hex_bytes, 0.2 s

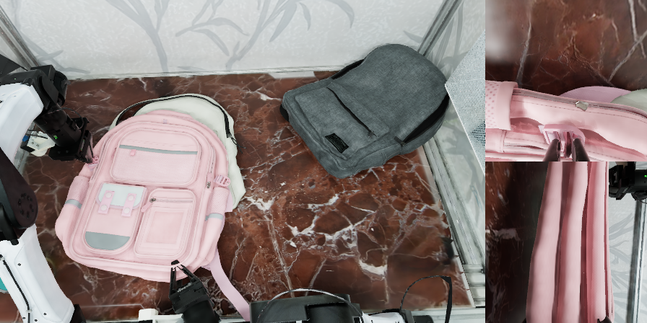R -147 725 141, -47 13 87, -7 -99 11, 40. L -391 701 404, 8 100 -3, -2 4 100, 9. Camera 789, -2 87 48, 100 2 0

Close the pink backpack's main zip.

800800800800800800FE77FD8018048027F57FEFFF
